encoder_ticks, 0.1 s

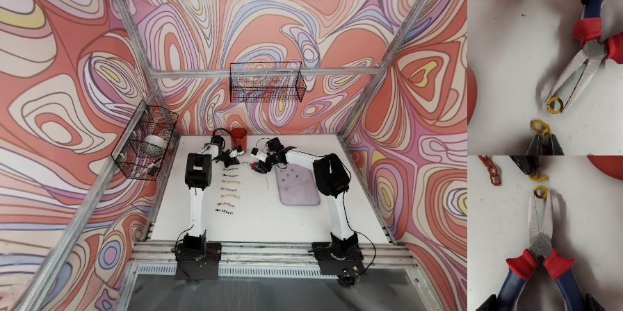R joints 28 129 94 -25 -22 -32, 446 -2 31, 24 54 -81, 91 -41 -1, 66. L joints -7 136 101 -36 42 62, 490 126 16, 15 -69 -71, -97 -22 1, 7. Camera -154 115 880, 63 3 -78, 0 -100 -4
2362,3513,3115,1760,1803,1680,66,1964,3596,3194,1639,2523,2759,7

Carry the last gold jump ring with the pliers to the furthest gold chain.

2361,3514,3117,1757,1805,1682,60,1964,3596,3194,1639,2523,2759,8
